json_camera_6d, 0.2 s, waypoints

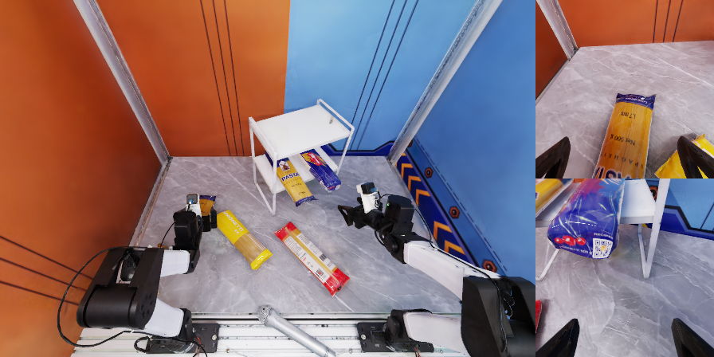R 298 91 777, -39 -35 85, 91 -30 29, 81. L -262 119 821, -14 -46 88, 99 -2 14, 96. Camera 792, -1 -65 -76
{"right": {"position": [0.298, 0.091, 0.777], "rotation": [-0.159, -0.887, -0.433, 0.907, -0.305, 0.290], "gripper": 0.081}, "left": {"position": [-0.262, 0.119, 0.821], "rotation": [0.045, -0.888, -0.458, 0.990, -0.023, 0.142], "gripper": 0.096}}

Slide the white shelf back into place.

{"right": {"position": [0.308, 0.082, 0.829], "rotation": [-0.153, -0.848, -0.507, 0.896, -0.335, 0.290], "gripper": 0.082}, "left": {"position": [-0.263, 0.119, 0.821], "rotation": [0.045, -0.887, -0.459, 0.990, -0.024, 0.142], "gripper": 0.096}}
